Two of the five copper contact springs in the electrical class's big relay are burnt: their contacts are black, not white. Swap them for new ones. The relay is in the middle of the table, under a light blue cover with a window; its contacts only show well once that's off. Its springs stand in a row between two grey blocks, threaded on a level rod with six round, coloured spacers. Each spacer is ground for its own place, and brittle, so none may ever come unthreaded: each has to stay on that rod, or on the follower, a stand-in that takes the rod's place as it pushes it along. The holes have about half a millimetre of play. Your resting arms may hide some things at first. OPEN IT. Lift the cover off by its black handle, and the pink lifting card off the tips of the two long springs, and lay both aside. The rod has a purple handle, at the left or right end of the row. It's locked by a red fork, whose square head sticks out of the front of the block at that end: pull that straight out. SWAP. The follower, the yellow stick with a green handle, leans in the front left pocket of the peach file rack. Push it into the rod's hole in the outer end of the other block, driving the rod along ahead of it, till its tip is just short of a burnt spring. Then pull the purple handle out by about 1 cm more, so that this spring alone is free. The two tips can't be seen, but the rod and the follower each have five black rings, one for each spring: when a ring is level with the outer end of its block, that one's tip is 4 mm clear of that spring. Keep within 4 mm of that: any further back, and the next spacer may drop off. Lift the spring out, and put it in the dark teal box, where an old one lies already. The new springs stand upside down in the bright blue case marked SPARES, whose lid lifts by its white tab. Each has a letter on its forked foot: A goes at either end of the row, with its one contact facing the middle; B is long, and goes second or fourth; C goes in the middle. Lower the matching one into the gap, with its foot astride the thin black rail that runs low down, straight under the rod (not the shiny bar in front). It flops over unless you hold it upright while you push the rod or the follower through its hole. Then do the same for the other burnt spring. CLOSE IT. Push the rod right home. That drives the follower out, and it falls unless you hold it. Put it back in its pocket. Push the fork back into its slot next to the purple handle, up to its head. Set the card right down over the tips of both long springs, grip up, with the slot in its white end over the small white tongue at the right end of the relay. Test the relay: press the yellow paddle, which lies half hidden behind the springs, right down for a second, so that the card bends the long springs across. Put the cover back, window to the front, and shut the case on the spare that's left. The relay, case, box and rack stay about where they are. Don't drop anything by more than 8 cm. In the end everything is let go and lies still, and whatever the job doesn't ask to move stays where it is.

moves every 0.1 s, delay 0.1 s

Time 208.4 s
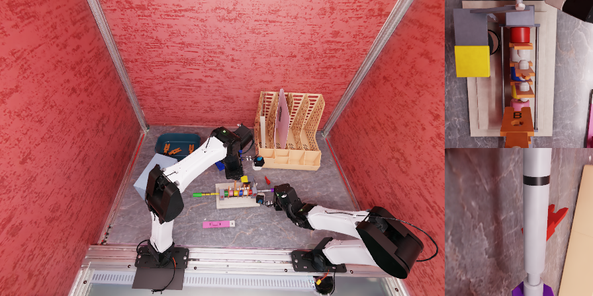C551 R563706350496563577497423563034 L514672346524597501507499400015

R497497504 L499504499
R498497504
R498497503
R497496503 L498500498
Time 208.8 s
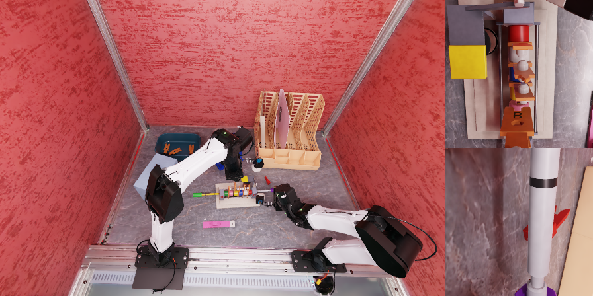C551 R563707351496564577495423563034 L514673346524597501507499400015

R497496503 L498499498
R498497502 L498497499
L499495499
L499495500
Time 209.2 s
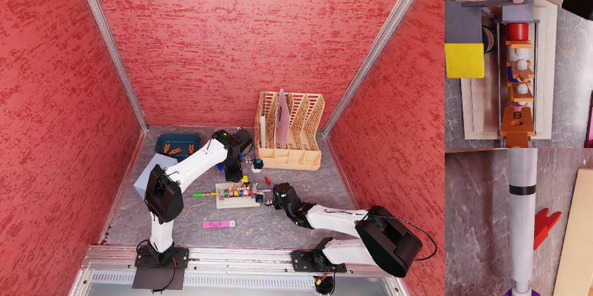C551 R562706352496563578495422563034 L513674346524597500507499400015

L499498500
hold
hold
hold
